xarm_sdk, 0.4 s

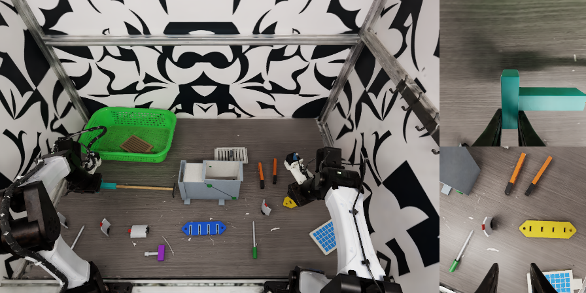R 261 -307 175, 38 17 -91, 42 -91 0, 32. L 336 395 55, 16 0 -99, -5 -100 -1, 15. Camera -108 -57 884, 62 -1 -79, -1 -100 1
right.set_servo_cartesian([260.5, -307.3, 174.8, -180.0, -24.5, 24.9])
right.set_gripper_position(301)
left.set_servo_cartesian([335.5, 395.0, 55.2, -179.4, -9.2, -3.2])
left.set_gripper_position(140)

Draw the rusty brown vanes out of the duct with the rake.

left.set_servo_cartesian([354.6, 395.4, 65.0, -178.7, -9.9, -1.8])
left.set_gripper_position(0)
